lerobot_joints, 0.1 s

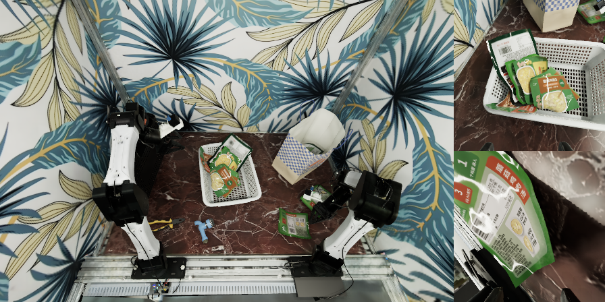R joints -29 109 59 -79 -17 -60, 167 -340 48, -40 55 -74, 27 -70 -66, 45. L joints 9 107 118 -85 53 75, 393 231 313, 28 -75 -60, -95 -31 -6, 49. Camera -103 64 880, 62 -2 -78, -1 -100 2
{"right_j1.pos": -29.1, "right_j2.pos": 108.6, "right_j3.pos": 59.5, "right_j4.pos": -79.4, "right_j5.pos": -17.3, "right_j6.pos": -60.3, "right_grip.pos": 50, "left_j1.pos": 8.9, "left_j2.pos": 106.7, "left_j3.pos": 117.7, "left_j4.pos": -84.8, "left_j5.pos": 52.8, "left_j6.pos": 75.0, "left_grip.pos": 55}

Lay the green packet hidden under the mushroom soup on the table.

{"right_j1.pos": -29.6, "right_j2.pos": 110.8, "right_j3.pos": 60.0, "right_j4.pos": -82.1, "right_j5.pos": -17.1, "right_j6.pos": -61.4, "right_grip.pos": 50, "left_j1.pos": 8.9, "left_j2.pos": 106.7, "left_j3.pos": 117.7, "left_j4.pos": -84.8, "left_j5.pos": 52.8, "left_j6.pos": 75.0, "left_grip.pos": 56}
